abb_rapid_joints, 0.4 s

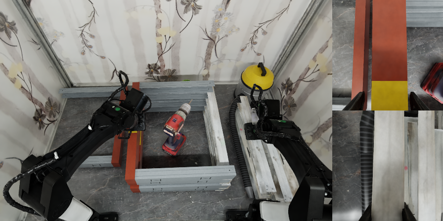R joints -6 77 53 -38 5 -8, 322 -351 131, 45 -13 -88, -1 -99 14, 34. L joints -31 92 78 -53 -14 -30, 346 148 184, 47 2 -88, 1 -100 -2, 59. Camera -81 20 876, 57 -1 -82, -2 -100 -1
T_ROB_R: MoveAbsJ [-6.1,77.5,53.4,-37.8,5.1,-8.4], vmax, fine, tool0;
T_ROB_R: g_MoveTo 34.3;
T_ROB_L: MoveAbsJ [-31.3,91.5,78.5,-53.0,-14.4,-29.7], vmax, fine, tool0;
T_ROB_L: g_MoveTo 59.3;

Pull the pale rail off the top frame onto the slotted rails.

T_ROB_R: MoveAbsJ [-11.2,74.9,39.3,-22.7,-2.3,-14.5], vmax, fine, tool0;
T_ROB_R: g_MoveTo 0.0;
T_ROB_L: MoveAbsJ [-31.5,83.2,82.5,-57.3,-11.8,-33.4], vmax, fine, tool0;
